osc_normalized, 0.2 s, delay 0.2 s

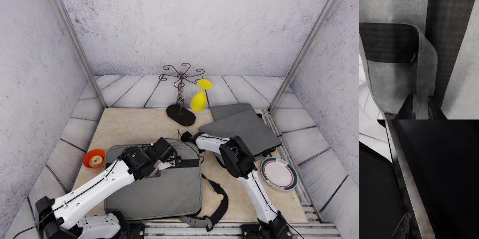R 260 92 38, -58 71 -40, 18 -36 -91, 23. L 230 172 207, 55 7 -83, -82 -11 -56, 17. Camera -128 63 876, 66 0 -75, 0 -100 1

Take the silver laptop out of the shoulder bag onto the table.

[-0.013, 0.017, -0.040, -0.017, 0.013, -0.006, 0.55, -0.001, 0.004, -0.001, 0.002, -0.007, 0.001, 0.94]
